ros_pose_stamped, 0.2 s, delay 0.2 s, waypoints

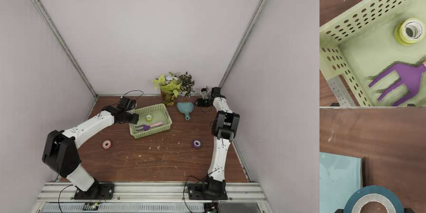R 603 -375 55, 55 36 -75, 20 -93 -30, 53. L 398 132 135, 48 -11 -87, -24 -97 0, 62. Camera -53 -64 794, 65 2 -76, 0 -100 -2
right_pose: {position: {x: 0.6029, y: -0.3753, z: 0.0545}, orientation: {x: -0.934, y: -0.051, z: -0.306, w: 0.177}}
right_gripper: {position: 0.0533}
left_pose: {position: {x: 0.3983, y: 0.1324, z: 0.1349}, orientation: {x: 0.960, y: -0.118, z: 0.251, w: 0.028}}
left_gripper: {position: 0.0617}

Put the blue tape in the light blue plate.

right_pose: {position: {x: 0.6038, y: -0.3215, z: 0.0518}, orientation: {x: -0.929, y: -0.110, z: -0.301, w: 0.186}}
right_gripper: {position: 0.0396}
left_pose: {position: {x: 0.3984, y: 0.1322, z: 0.1351}, orientation: {x: 0.961, y: -0.118, z: 0.248, w: 0.027}}
left_gripper: {position: 0.0621}
